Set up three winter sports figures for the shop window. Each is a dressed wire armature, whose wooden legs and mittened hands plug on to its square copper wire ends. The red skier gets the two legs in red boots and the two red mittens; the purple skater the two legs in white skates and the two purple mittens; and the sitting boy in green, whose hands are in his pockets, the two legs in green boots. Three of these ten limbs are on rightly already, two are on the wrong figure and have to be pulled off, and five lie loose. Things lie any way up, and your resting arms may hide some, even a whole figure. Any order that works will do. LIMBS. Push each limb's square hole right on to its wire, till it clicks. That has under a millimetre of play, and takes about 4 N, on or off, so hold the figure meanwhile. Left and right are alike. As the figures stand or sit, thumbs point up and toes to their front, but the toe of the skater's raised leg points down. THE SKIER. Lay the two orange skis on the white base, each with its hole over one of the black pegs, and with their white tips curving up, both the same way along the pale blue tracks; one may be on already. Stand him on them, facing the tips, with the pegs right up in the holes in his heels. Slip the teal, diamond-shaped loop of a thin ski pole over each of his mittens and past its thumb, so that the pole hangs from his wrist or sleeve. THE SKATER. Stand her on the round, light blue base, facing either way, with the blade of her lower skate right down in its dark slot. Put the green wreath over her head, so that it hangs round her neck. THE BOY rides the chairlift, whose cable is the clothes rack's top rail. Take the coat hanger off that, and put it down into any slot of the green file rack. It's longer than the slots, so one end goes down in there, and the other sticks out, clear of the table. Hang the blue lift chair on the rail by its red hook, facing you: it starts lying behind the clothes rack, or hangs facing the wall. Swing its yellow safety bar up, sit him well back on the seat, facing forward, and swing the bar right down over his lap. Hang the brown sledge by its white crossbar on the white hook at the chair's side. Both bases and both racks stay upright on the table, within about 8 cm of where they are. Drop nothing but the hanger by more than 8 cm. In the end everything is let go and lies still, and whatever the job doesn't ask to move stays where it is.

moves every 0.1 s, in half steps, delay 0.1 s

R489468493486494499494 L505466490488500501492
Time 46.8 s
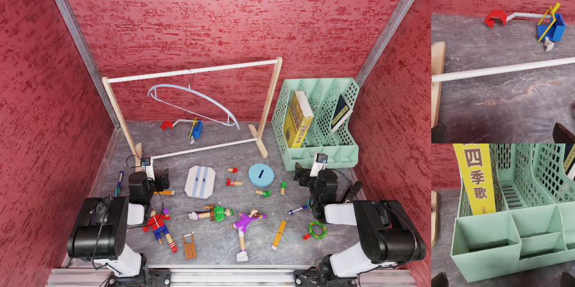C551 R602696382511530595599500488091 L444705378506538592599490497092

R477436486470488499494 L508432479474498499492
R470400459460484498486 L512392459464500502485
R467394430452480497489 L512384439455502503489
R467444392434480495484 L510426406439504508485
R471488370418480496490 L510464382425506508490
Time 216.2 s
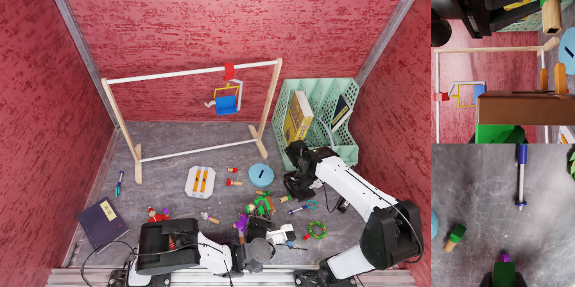C551 R575695344497600502535503406018 L544679332527501596497600500024

R480478484500510502490
R479478486500508502490
R479478486500508502490
R485478486500506502490
R491480489500506502490
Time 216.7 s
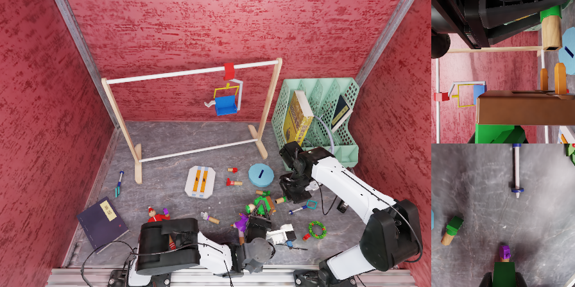C551 R571695342497600501531502405017 L544679332527501596497600500024

R495480491
R497480492
R497480492
R497482492
R497484494
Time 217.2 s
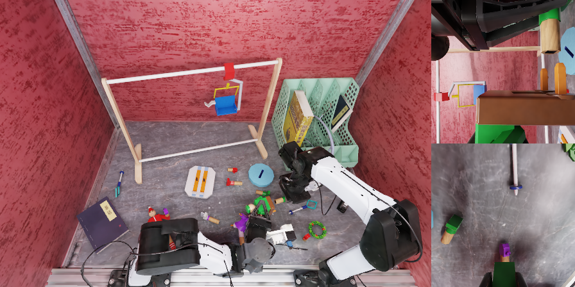C551 R570694342496600500530501405017 L544679332527501596497600500024

R499488494
R500494496
hold
hold
hold
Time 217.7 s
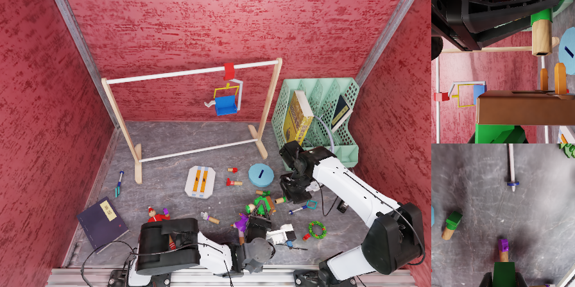C551 R570692341496600500529502404017 L544679332527501596497600500024

hold
R494500501
R488502499
R484502498
R484502498502502498490
R484502498
R486502501
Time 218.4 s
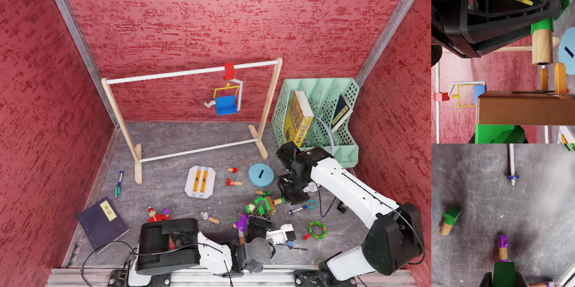C551 R568692339496600500530502405017 L544679332527501596497600500024

R493502505
R497502506
R499502506
R499502506
R499504506
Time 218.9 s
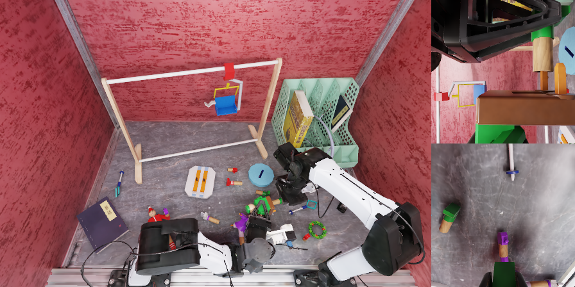C551 R566692339496600501529502404018 L544679332527501596497600500024

R499502506
R499502506
R499502506
R499502506
R499502506
R499502506
R500504504
R500504502
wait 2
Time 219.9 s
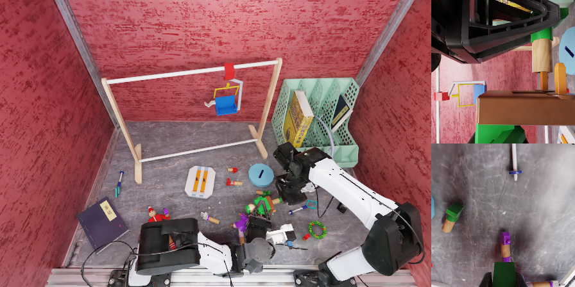C551 R566692340496600502529503404017 L544679332527501596497600500024

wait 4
R494500497498502498490
R486500497
R475498493498502500490 L504498500
R467496491498502504490 L510496497500506498490
R463496488497502510490 L521492496500510496490
R465494490497502514490 L529490495501512492490
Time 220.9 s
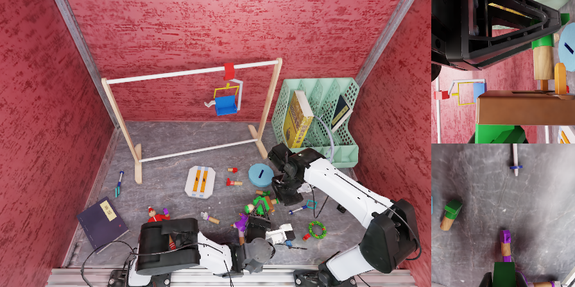C551 R563693339499600502529502404017 L543679332526501597496600500024

R463494490496500516490 L535488494501516490490
R459492492496498520490 L541486492501518490490
R463492492496498518490 L539486492501518490490
R466492495496498518490 L537486494499516490490
R476494496497498514490 L528488497501512490490
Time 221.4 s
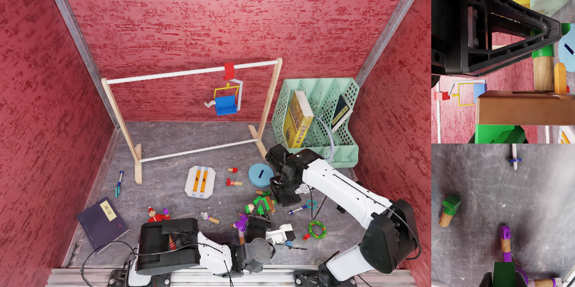C551 R562693339498600502528502404017 L543679332526501597495600500024

R482494496497498512490 L524490498501510492490
R488496499497500508490 L518492498501508494490
R492496499497500506490 L516492500501506494490
R498496500 L510494499500504496490
R504498500498500504490 L506496501
R506498501498500502490 L502496500500502496490
R504498498 L502496500
R504498498 L504496498
R504498498 L504496498
R504498498 L504496500
R504498498 L502496500
R504498498 L502496500
R504498500 L502498500
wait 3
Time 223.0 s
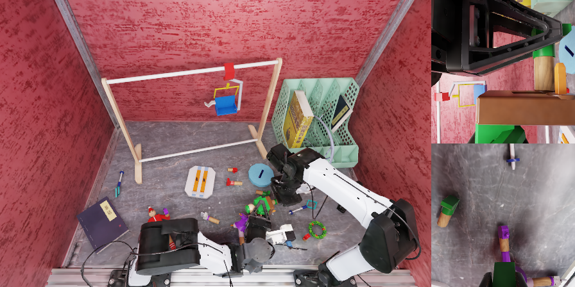C551 R562692338497600500528501404017 L543679332527501596496600500024

hold
hold
R500500500502500500514
R500500500502502500511
R500500500502500500510
L500504500
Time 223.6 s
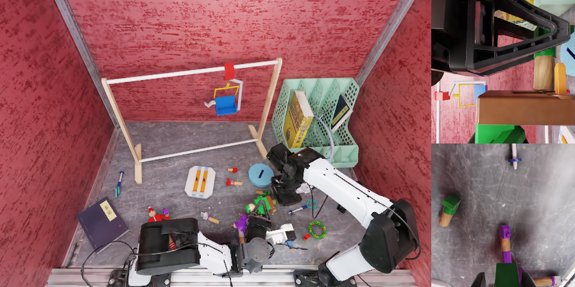C551 R562692339497600501528502404029 L544678332528500596499600500024

L498506500499498506490
R502500496 L498506500499498506490
R502500496 L498506500499498506490
R502500496 L498506500499498506490
R502500496 L498506500
hold
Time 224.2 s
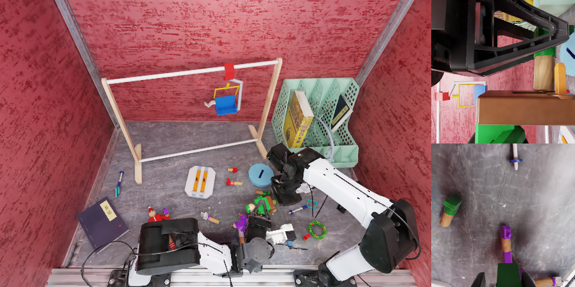C551 R562692339497600501528502404029 L544678332528500596498600500024

hold
hold
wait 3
R500478498
R500454498
R510424501500498496500
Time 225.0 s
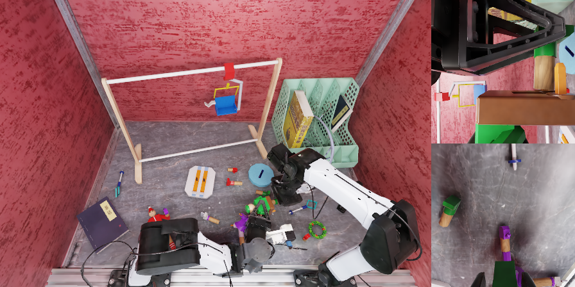C551 R562692339497600501528502404028 L543679332527501596496600500024

R520402504503496494500
R544414506503482486500 L497494514496502498490
R560436506502468480500 L493490527492506495490
R562458504502454476500 L463486550481510488490
R552464505504446476500 L435478568472514479490
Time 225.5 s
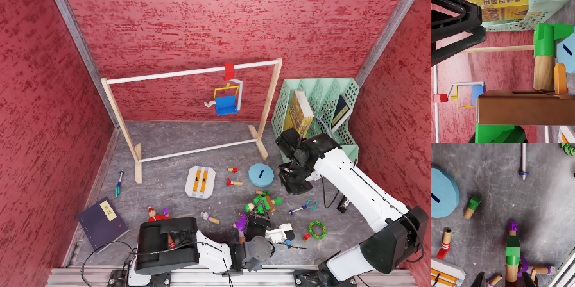C551 R567676343500600508534507406028 L543679334528503596495600498024

R537464508506440479500 L415486566462514474490
R527460511508438481500 L416504552455514471490
R519460512508438483500 L434530531449516473490
R515462512508438483500 L442546518444516474490
R509464511508440485500 L451552511444512474490
